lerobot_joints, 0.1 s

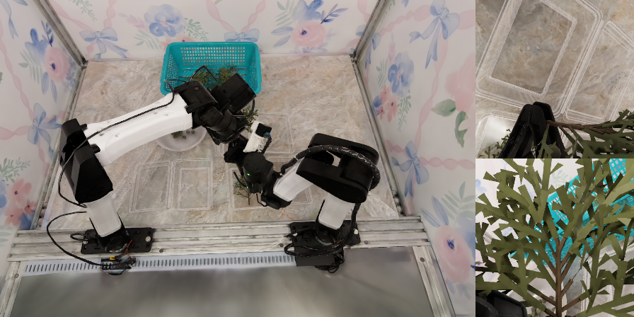R joints 60 97 20 72 40 43, 279 -44 136, 94 33 -8, 21 -75 -63, 7. L joints -57 105 97 -57 -10 -83, 264 -46 182, 36 -26 -90, 40 -82 40, 25. Camera -169 -39 838, 46 -2 -89, -4 -100 0
{"right_j1.pos": 59.9, "right_j2.pos": 97.0, "right_j3.pos": 20.0, "right_j4.pos": 71.7, "right_j5.pos": 40.2, "right_j6.pos": 43.0, "right_grip.pos": 7, "left_j1.pos": -56.7, "left_j2.pos": 104.7, "left_j3.pos": 97.1, "left_j4.pos": -57.3, "left_j5.pos": -10.3, "left_j6.pos": -83.3, "left_grip.pos": 27}

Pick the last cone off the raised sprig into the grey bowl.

{"right_j1.pos": 59.9, "right_j2.pos": 97.0, "right_j3.pos": 20.0, "right_j4.pos": 71.7, "right_j5.pos": 40.2, "right_j6.pos": 43.0, "right_grip.pos": 0, "left_j1.pos": -56.4, "left_j2.pos": 105.5, "left_j3.pos": 96.4, "left_j4.pos": -57.4, "left_j5.pos": -10.8, "left_j6.pos": -83.4, "left_grip.pos": 26}
